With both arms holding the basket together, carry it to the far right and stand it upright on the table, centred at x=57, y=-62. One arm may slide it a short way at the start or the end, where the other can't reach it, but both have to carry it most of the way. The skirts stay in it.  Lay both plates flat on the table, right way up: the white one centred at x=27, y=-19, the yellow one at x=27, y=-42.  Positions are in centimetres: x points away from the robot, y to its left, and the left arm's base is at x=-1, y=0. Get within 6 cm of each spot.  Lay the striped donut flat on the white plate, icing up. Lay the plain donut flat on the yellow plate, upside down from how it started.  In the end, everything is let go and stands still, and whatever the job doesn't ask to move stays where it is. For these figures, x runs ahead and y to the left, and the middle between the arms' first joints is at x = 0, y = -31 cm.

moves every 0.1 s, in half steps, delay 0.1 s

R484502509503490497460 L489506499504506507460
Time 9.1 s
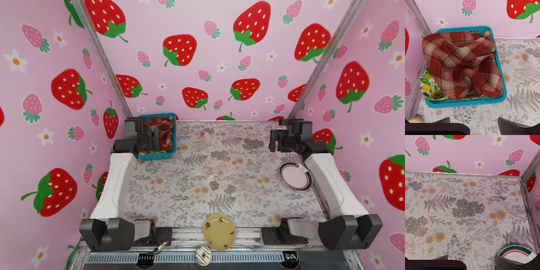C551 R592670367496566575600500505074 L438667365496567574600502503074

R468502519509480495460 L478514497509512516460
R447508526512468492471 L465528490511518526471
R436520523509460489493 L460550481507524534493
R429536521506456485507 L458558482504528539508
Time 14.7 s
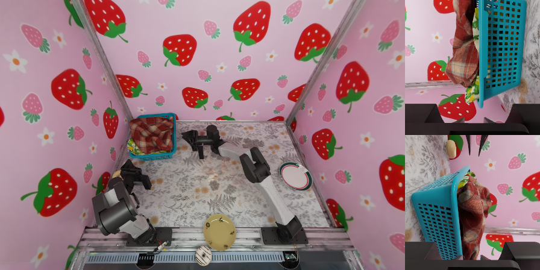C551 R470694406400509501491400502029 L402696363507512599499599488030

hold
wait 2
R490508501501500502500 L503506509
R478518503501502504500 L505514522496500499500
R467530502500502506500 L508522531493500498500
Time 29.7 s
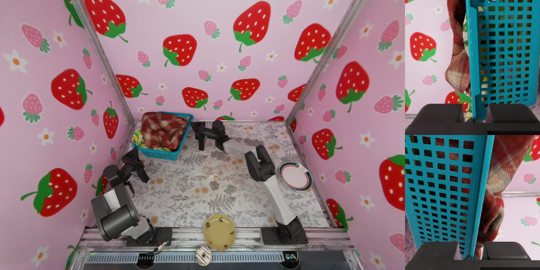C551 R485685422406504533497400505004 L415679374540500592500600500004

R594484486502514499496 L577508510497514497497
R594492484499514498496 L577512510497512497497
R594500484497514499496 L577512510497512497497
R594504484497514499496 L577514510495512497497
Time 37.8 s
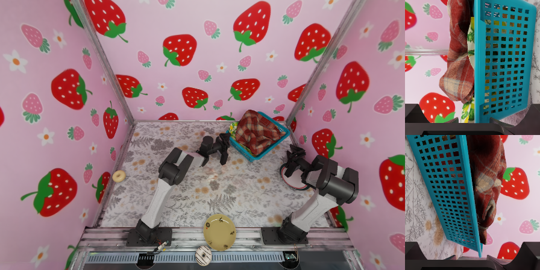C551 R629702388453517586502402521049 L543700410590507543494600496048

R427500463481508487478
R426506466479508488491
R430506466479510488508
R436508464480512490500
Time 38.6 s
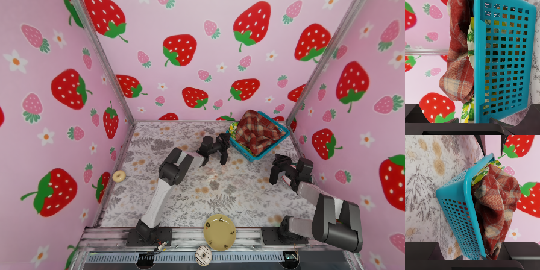C551 R603700372460541582495410542026 L543700410590507543494600496048

R441520454477514495500
R445518453479514494500
R446518450477512495500
R450520449477512495500 L488500496
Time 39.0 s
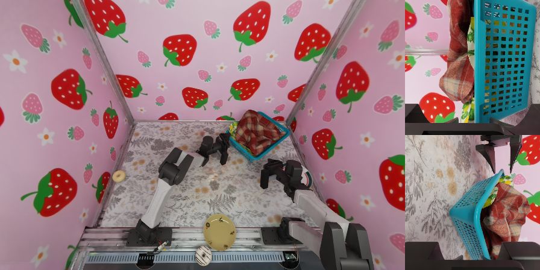C551 R591701363463550578493415552026 L543700410590507543494600496048

R450518449480512496500 L477500489
R452512449484512495500 L461494483499500503500
R453510446484512495500 L446480484501498504500
R455506445484510495500 L456470468504504505500
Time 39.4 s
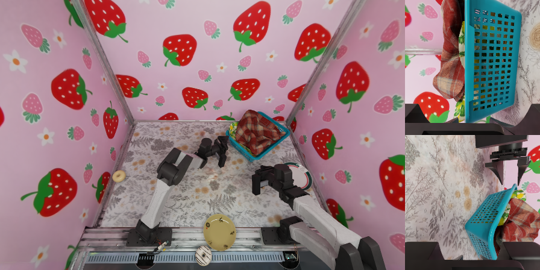C551 R580704354465560572491421561026 L539704407590511543491599492048

R455500447486510496500 L472470452502508508500
R454488450491510497500 L507484437502514512500
R450478451494508500500 L532494431500518513500
R450474451494508502500 L552498428502520512478
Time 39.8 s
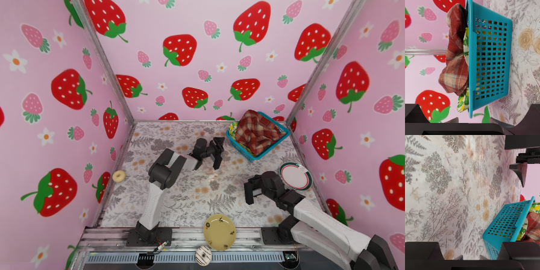C551 R573707343467569565487429569026 L533701402589516542487599491048

R452476449494508502500 L567498423502522512478
R451476447494508502500 L570498424504522511492
R450480445494506502500 L564496431504520511509
R452482442494506502500 L560498434504518511500
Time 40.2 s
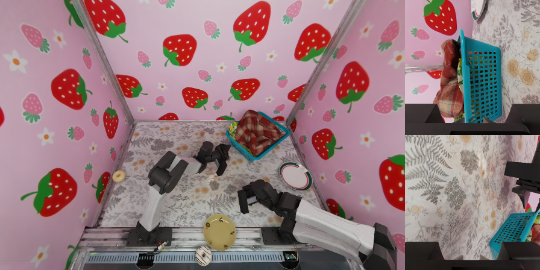C551 R564706333468573560484433572026 L541702390591524533478597489029

R453484440495506504500 L561498436504516511500
R450482438497506503500 L564494439505516509500
R450482437497504505500 L565492441505516509500
R451482434497504505500 L567482447507514508500
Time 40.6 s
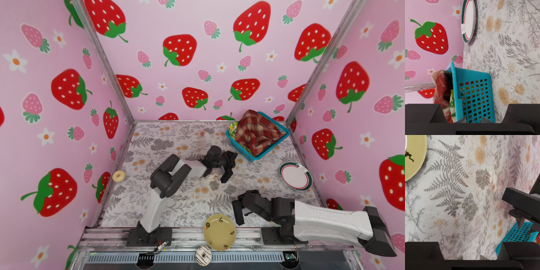C551 R556705320468576556479437575026 L551707377592534521468594489025

R452484431498504507500 L570472452508512506500
R452484430498504507500 L574464455511512503500
R451486428498504507500 L573468453511512503500
R452486425499502509500 L571476453509512503500
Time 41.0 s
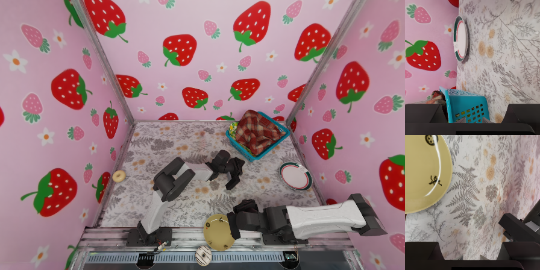C551 R551704310467577554477438575026 L559709367591540513461592490025

R452488423499502509500 L571482453508512504500
R455488422501502508500 L573488453506512506500
R455490420501502508500 L572500451506512506500
R456490418501500508500 L572512451504512507500
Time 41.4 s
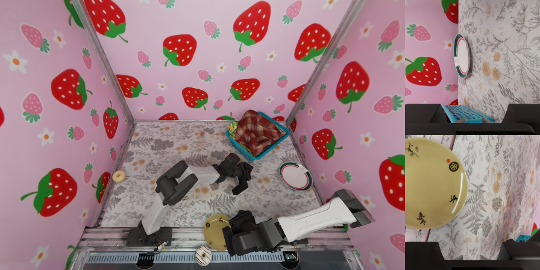C551 R544703297465577553475438574026 L570706357590544506456590494025

R457490415501500508500 L573530453503510509500
R459492414501500508500 L574548455502510512500
R461494412501500510500 L574556457502508512500
R462496411501500510500 L573564474502506508500
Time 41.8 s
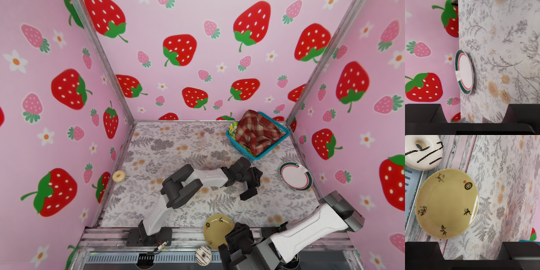C551 R538702284463576554474436573026 L580706348588547500453588498025

R464496411501500510500 L575570490
R464496411501500510500 L551560502
R466498410503498509500 L529546505
R467500408503498509500 L518528503
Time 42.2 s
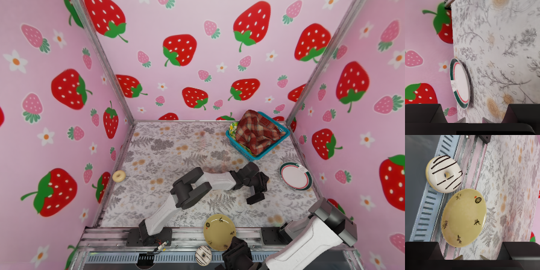C551 R534702272460574554476435572026 L589713345587549498451587500025

R469502407503498509500 L518518503
R471502413503498509500 L517520501
R476502421503498509500 L517522501
R481504435502498508500 L512522498
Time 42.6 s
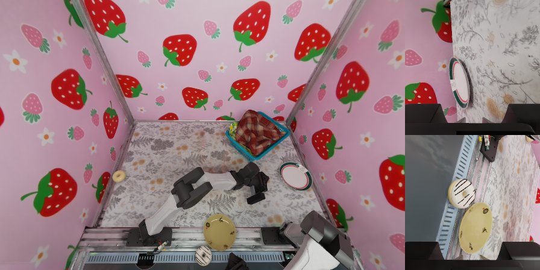C551 R529701258456571555477432570026 L589714346587549499451587500025

R487504454 L507518496
R489504459 L505508496
R491504461504496501500 L504498501
R490506457505494503500 L503494501
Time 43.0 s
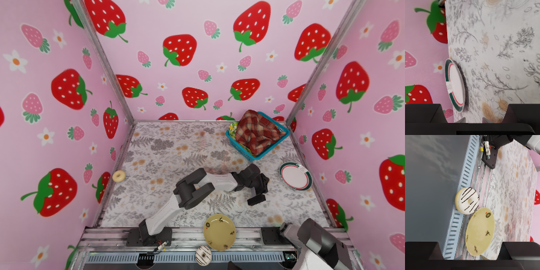C551 R527701252454569555480431570026 L590717345586551498449586499025

R491508461504494501500 L503496501
R493506466
R494506468
R493506466504496501500
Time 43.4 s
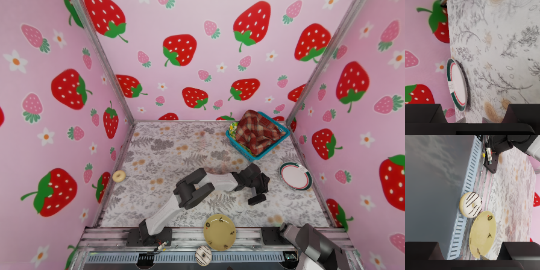C551 R526701248452569555480431569026 L591716345587550499450587500025

R495508466504496501500
R497508472
R497508478
R498506482
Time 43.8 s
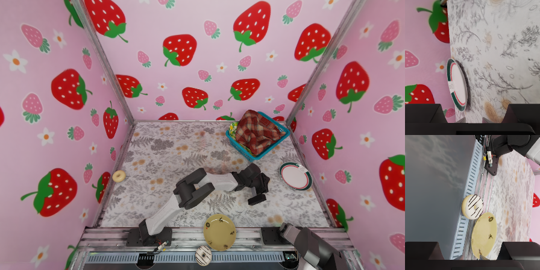C551 R525701246451568555481430569026 L591716345587550499450587500025

R499506484
R499506484504496499500
R499506484503496497500
R500506487
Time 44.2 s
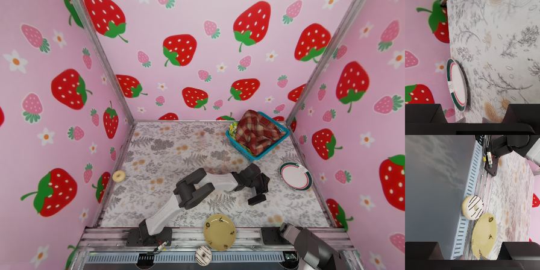C551 R525701245451567555481430568026 L591716345587550499450587500025

R499504492
R501502496
hold
hold
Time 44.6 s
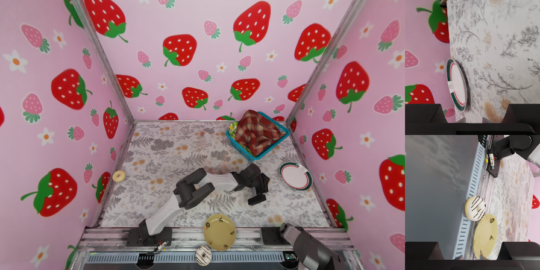C551 R525702244451567555480429568026 L591716345587550499450587500025

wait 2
R516506510509500497500
R532510519520500496500
R546518531530502494500
R556526543536504494500
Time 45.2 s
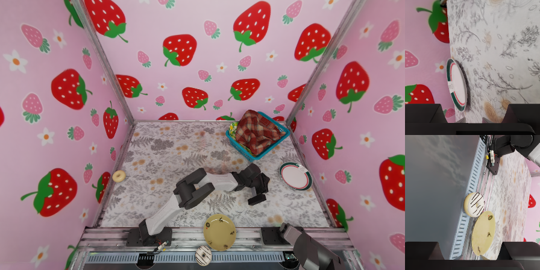C551 R528702245452565559477426563026 L591716345587550499450587500025

R552532550537506496500
R541532548531506498500
R531526543526504502500
R519518532518502503500
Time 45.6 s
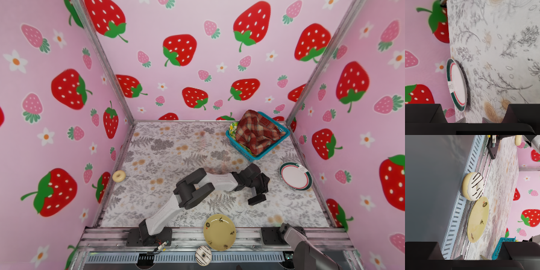C551 R536706251457555571474416548026 L591716345587550499450587500025

R507516527509500503500
R498516526
R496516527
R496512527
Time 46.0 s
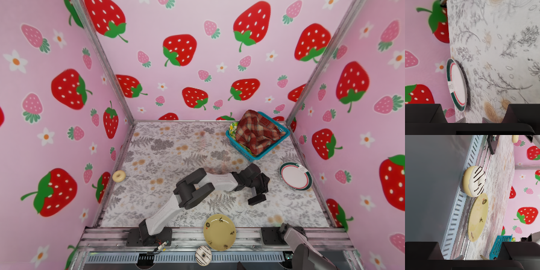C551 R537709253456551574475414545026 L591716345587550499450587500025

R495510529
R494510532
R494510532506502498500
R495506529506502498500
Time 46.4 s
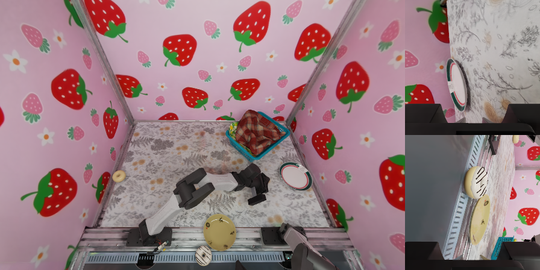C551 R536712255455551573476414545026 L591716345587550499450587500025

R497504524
R501502521
R501502521
R501502521
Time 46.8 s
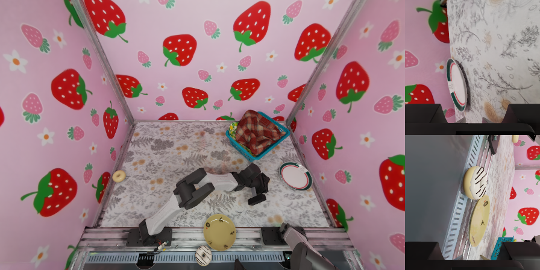C551 R535712256455551574476414545026 L591716345587550499450587500025

R502502520
R501500516
R501498508
hold
